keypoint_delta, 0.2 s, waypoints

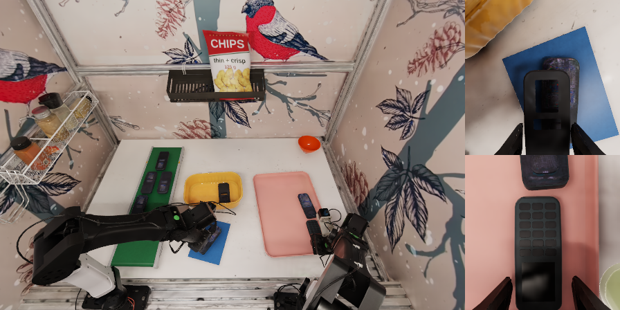R 319 826 321, -2 90 43, 100 -1 8, 58. L -125 792 329, 15 95 28, 83 4 -55, 46. Camera 847, -1 74 68, 100 1 0

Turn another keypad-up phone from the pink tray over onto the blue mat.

R499503499502499500493500500 L498497498501497503520501493
